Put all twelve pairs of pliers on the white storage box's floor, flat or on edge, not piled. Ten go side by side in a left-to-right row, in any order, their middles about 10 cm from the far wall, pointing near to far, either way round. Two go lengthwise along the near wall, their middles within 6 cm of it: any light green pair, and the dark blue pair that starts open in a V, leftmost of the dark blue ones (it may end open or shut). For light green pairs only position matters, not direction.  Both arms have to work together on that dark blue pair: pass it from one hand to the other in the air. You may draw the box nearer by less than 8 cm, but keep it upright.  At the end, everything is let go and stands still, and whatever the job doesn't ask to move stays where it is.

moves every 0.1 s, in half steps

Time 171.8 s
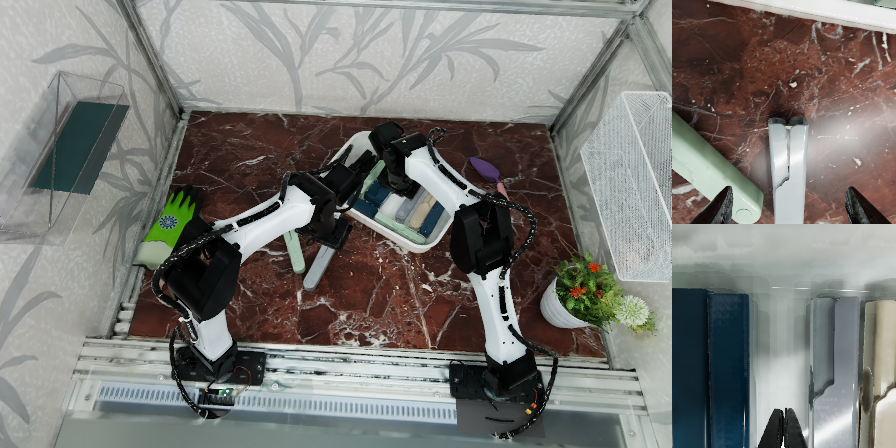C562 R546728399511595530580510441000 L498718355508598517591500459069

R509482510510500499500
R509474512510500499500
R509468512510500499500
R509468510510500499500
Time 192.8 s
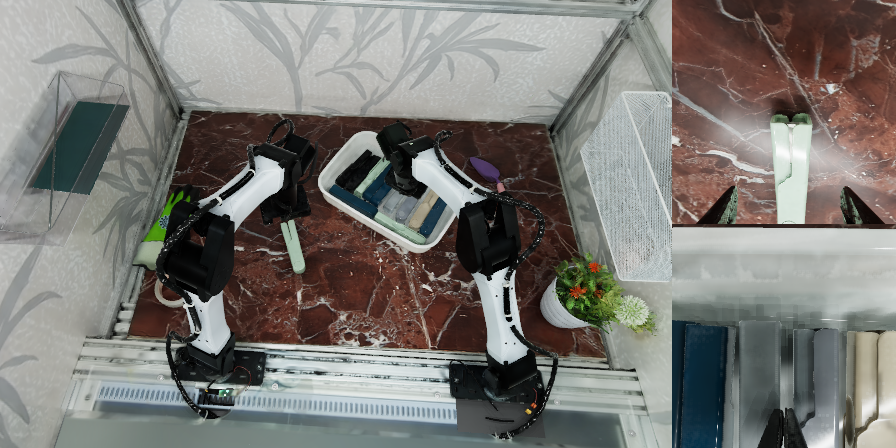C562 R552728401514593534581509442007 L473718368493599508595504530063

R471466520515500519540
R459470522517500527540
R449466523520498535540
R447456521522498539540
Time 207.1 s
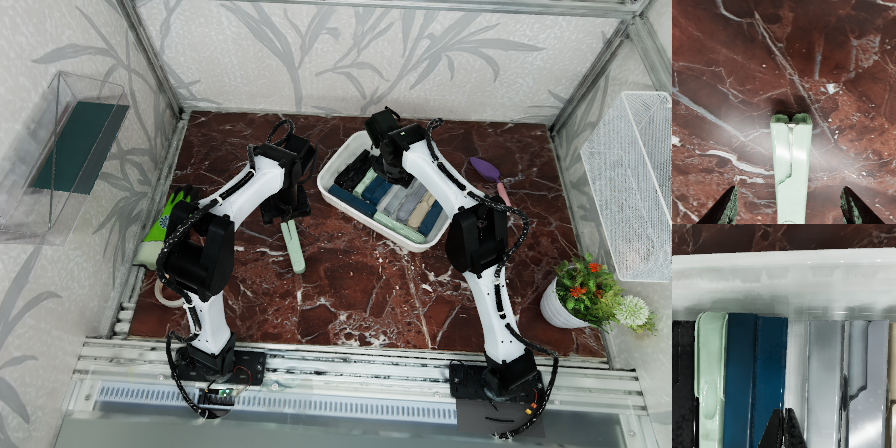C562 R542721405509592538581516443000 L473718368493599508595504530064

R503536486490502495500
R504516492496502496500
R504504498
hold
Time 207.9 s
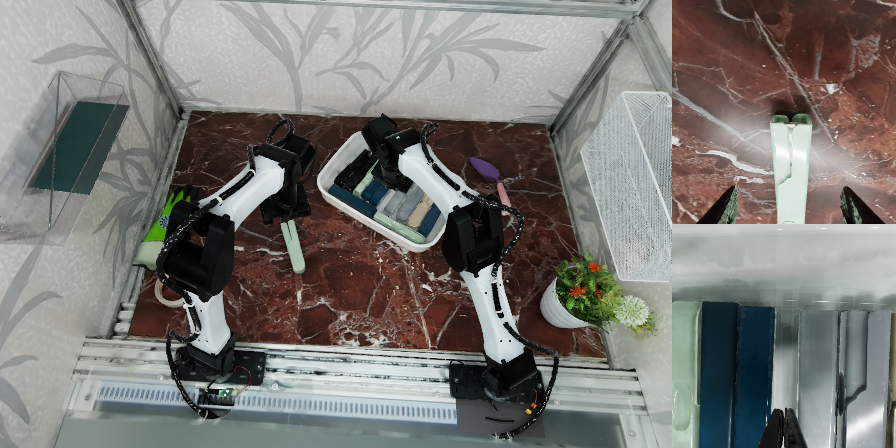C562 R543726403512593534581511442000 L473718368493599508595504530064

R500518502498500500500 L505550510
R498524506498500500500 L507574510
R498534506 L504586508
R498538506496500500500 L502584508
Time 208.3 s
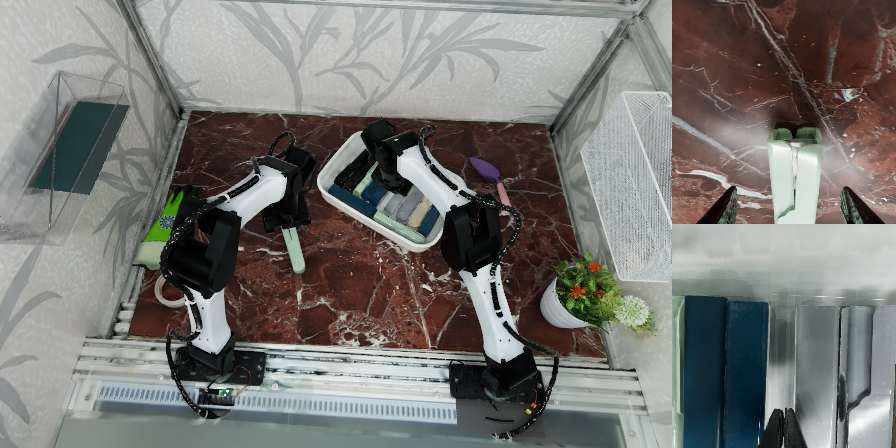C562 R543729402513594532581509442000 L472729367493600507595505530064

R498530506 L502560508504500498500
R498520506 L503540510
R496508508 L503520512504500498500
R498504506 L502514508
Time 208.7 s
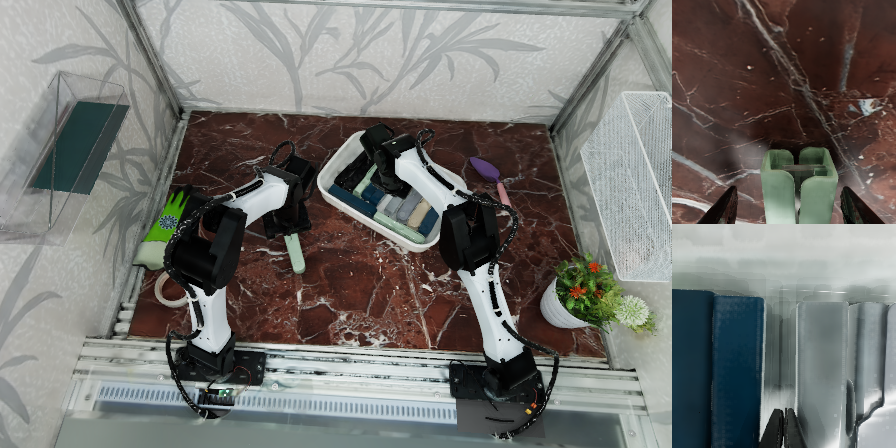C562 R543732402514594531581508442000 L472734367493599508595504530064

R498502506 L500510506500500500482
R498502506 L500508504500500500482
R498500506502500502514 L500508502500500500463
R500498506502500502509 L500506502500500500472
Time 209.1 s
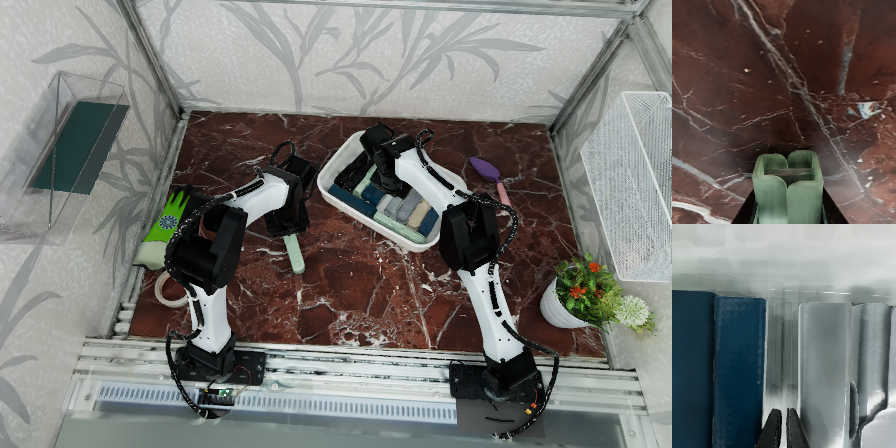C562 R543733402513594532581508442007 L473735367494599508595504530031

R502500502500500502514 L498502496496500500486
R506500498500500502507 L494498492494500502491
R504500498500498502505 L493462488492500502491
R500496498 L495426486492500502491
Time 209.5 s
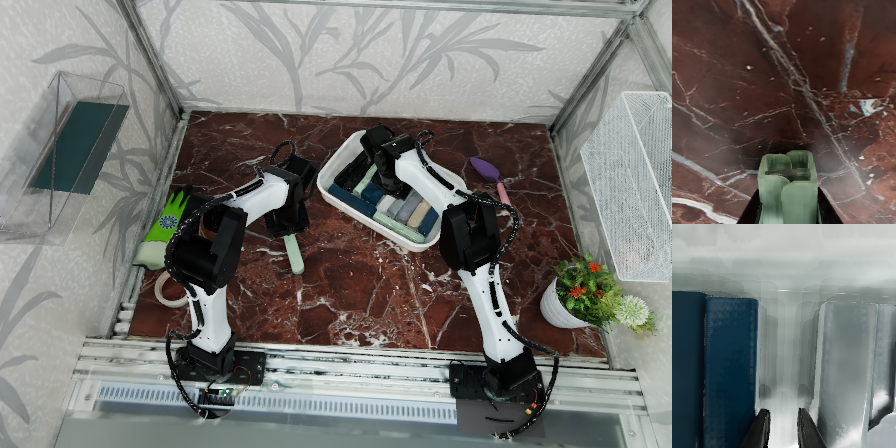C562 R544733402514594532581508442016 L472735367493600507595504530029

R498496498 L508392500500504496490
R498496498 L521370513507504486490
R498494496 L558366533520514457490
R498492496 L593370551528522432490
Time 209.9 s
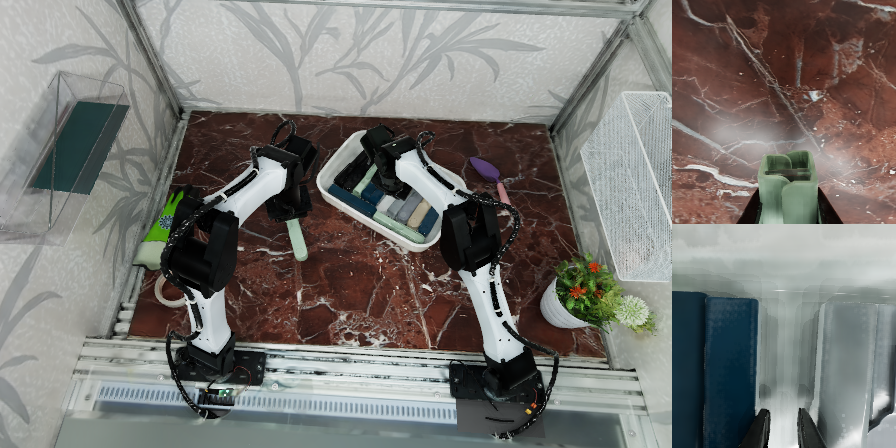C562 R544733402514594532581508442016 L477719371502599510596495527029

R498468496502498504496 L624386563529532408490
R500442494504498506500 L646394576532538392490
R498402496511498509500 L663404581530542382490
R496362500519498511500 L671410581527546376490
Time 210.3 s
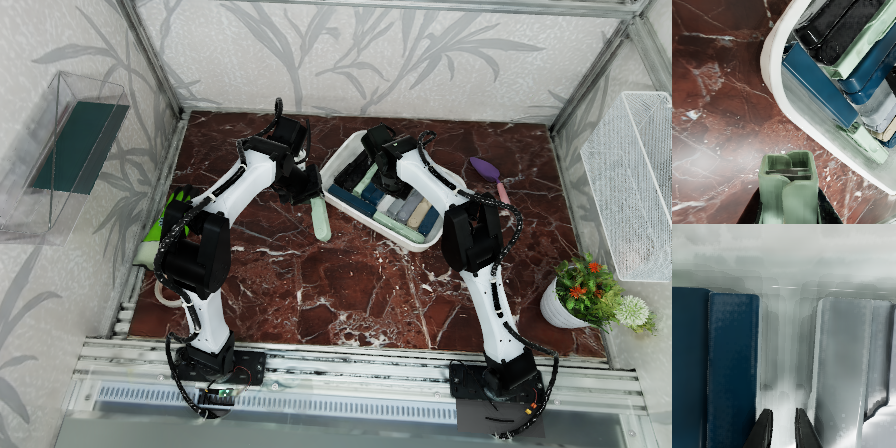C562 R543730401512594533581510442013 L496709380548586516586450513029

R477330487525486519500 L654434566518544389490
R460318470527476527500 L629448549511540401490
R432316434526458539540 L588448527508528427490
R401322409527442549540 L555444517507518450490
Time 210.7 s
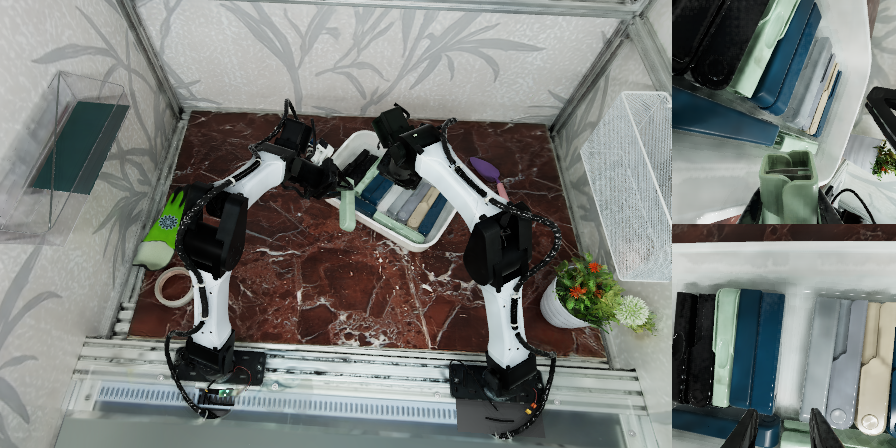C562 R540706395497590542584526452041 L513710386579561507561421504029

R380352392521430555525 L531440512510510465490
R372376391519424557505 L519450509509508475490
R393422410513434549500 L512458507507506484490
R412456427508446542500 L508464506505504486490
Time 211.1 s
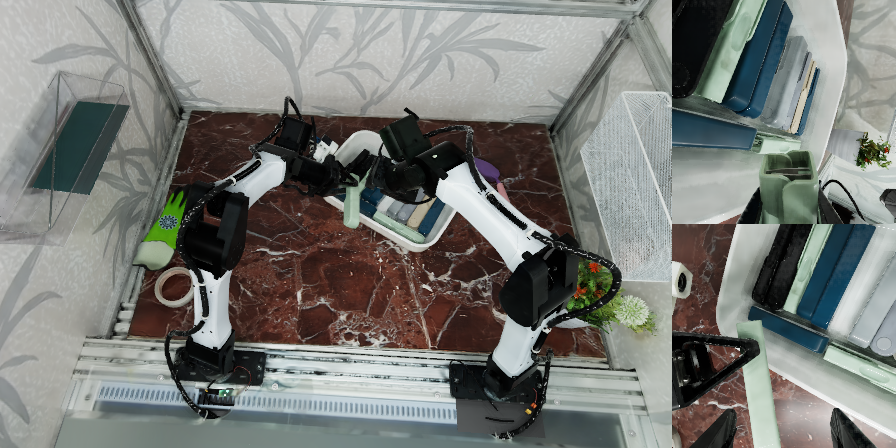C562 R524692377462583540585548480055 L515707386583555506555417502029

R438476457506464530500 L508466508505504488490
R459480476505476520500 L506468508505504488490
R472470494509486514500 L506470508505502490490
R478462499511490511500 L504476508506502492490
